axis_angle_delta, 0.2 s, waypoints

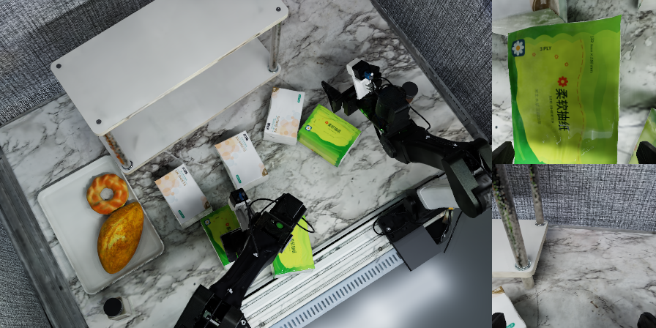R 371 -299 162, 97 8 -22, 8 -100 1, 90. L 163 113 93, 33 21 -92, -8 -97 -25, 90. Camera -46 227 1465, 25 -15 -96, -52 -85 0

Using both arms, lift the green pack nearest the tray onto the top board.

right position: -1.7 3.3 -0.7; rotation: 0.32 0.92 0.23 17.1
left position: 0.3 1.3 -1.6; rotation: 0.80 -0.60 0.00 2.6
